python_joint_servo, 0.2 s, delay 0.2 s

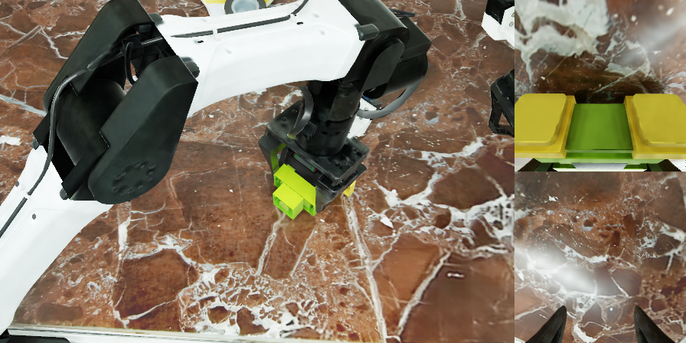R joints 2 83 63 -58 -5 -28, 286 -276 120, 21 10 -97, 51 -86 2, 66. L joints -54 140 119 -81 4 -15, 229 -38 25, -21 15 -97, -63 -78 1, 63. Camera -116 -4 711, 47 3 -88, 5 -100 0
right.servo_j([0.040, 1.449, 1.102, -1.005, -0.086, -0.485])
right.gripper.move(0.066)
left.servo_j([-0.941, 2.448, 2.071, -1.419, 0.069, -0.263])
left.gripper.move(0.063)

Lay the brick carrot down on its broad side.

right.gripper.move(0.067)
left.servo_j([-0.939, 2.451, 2.054, -1.454, 0.075, -0.261])
left.gripper.move(0.050)
